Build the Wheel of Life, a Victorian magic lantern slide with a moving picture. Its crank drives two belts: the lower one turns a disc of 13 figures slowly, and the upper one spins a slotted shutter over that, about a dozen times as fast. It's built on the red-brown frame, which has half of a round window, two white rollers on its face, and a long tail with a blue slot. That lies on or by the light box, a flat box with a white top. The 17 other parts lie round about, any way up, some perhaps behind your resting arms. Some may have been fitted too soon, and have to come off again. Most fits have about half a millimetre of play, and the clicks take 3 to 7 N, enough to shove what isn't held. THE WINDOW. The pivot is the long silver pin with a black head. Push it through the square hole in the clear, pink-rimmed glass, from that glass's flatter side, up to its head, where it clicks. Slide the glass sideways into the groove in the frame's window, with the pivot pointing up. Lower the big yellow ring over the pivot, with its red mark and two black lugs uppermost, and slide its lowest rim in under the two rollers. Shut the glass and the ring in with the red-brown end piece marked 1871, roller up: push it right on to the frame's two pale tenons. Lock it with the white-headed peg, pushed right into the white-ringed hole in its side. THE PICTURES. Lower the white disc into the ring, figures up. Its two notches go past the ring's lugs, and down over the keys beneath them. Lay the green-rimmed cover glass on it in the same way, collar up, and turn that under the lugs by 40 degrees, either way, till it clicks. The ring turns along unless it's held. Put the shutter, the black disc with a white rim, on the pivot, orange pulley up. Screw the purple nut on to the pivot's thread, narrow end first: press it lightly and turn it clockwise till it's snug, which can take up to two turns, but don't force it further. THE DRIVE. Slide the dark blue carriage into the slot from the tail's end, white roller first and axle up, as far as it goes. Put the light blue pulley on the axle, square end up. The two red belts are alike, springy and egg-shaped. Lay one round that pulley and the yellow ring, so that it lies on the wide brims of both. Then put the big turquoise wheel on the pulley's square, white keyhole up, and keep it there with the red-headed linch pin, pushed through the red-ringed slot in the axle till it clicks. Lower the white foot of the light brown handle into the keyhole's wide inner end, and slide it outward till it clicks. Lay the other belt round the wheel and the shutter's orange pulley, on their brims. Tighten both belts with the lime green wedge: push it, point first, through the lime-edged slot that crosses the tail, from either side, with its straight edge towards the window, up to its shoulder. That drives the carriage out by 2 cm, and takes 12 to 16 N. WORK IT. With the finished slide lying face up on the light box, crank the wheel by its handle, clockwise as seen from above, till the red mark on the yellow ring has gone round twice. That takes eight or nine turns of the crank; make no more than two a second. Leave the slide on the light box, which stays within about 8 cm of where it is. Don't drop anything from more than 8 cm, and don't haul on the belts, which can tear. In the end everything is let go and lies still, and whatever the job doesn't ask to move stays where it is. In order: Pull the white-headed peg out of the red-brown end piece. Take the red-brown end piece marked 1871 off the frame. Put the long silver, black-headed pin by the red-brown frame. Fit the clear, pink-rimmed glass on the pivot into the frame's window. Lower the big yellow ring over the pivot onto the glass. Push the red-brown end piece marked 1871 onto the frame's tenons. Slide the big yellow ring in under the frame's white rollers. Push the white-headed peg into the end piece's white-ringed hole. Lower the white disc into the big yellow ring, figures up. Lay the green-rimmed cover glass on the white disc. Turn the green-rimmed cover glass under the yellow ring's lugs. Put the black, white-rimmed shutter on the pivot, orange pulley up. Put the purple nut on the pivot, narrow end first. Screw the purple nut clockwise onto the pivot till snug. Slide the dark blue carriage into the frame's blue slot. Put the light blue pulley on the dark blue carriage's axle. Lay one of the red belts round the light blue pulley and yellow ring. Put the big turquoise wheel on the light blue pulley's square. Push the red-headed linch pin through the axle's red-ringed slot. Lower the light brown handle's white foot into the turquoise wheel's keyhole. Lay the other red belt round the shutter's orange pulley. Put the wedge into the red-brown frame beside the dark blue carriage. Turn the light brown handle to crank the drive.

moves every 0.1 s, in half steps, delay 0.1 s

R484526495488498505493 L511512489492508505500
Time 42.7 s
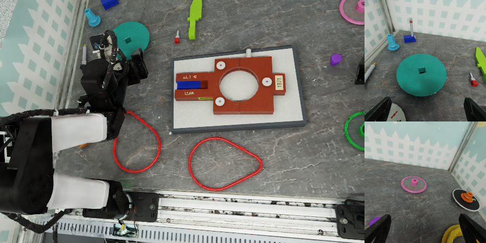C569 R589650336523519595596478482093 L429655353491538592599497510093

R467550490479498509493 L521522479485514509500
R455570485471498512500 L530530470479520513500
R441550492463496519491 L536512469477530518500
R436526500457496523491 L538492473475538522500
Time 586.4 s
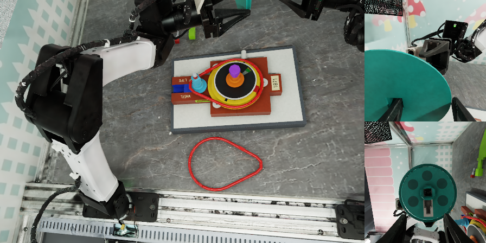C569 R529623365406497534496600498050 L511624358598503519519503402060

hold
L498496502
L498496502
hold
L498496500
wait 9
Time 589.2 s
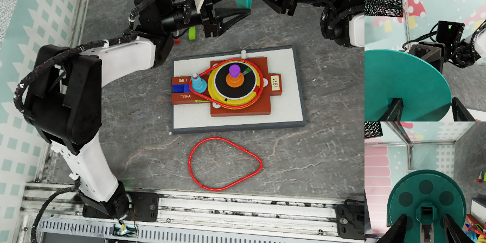C569 R516623369406497533497600500050 L511623358598503520519504402060

R487500509
R487498509
R492500507
R498502506
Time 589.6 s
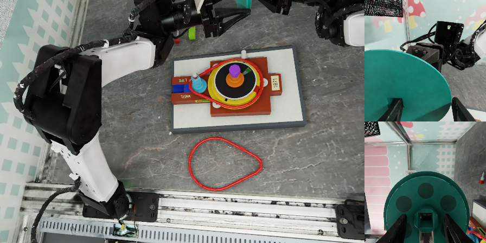C569 R513622370405497532496600500050 L511623358598503520519504402060

R502504504
R502502504
R502502504
R502502504
R502502504
hold
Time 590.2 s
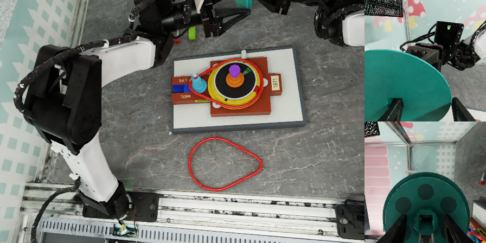C569 R513623370406497533497600501050 L511623358598503520520503402060

hold
hold
hold
hold
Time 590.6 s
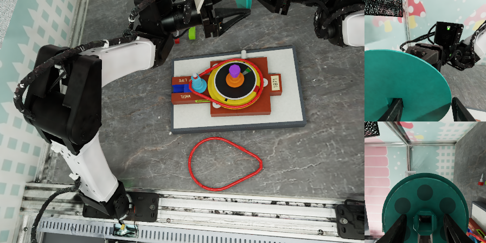C569 R514623370406497533497600501050 L511623358598503520520503402060

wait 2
R500500500500498500460
R500500500500498500460
R500500498500498500469
R500498498500500500471
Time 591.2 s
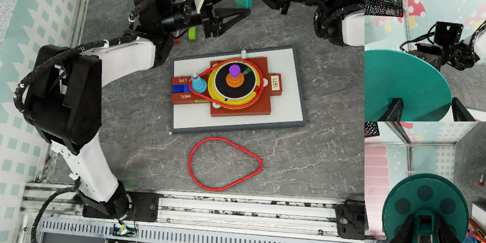C569 R513623370406497533497600501030 L511623358598503520520503402060

R500498498500500500471
R500498498500500500471
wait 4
L500500500498502500514
L500500500498502500511
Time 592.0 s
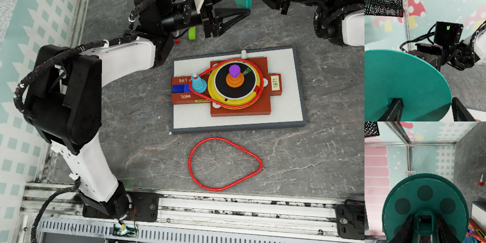C569 R513623370406497533497600501030 L511623358598503520520503402064

L500502500498500500507
L500500502
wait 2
L492500501
L484500497500502500500
L476500496
L471500492
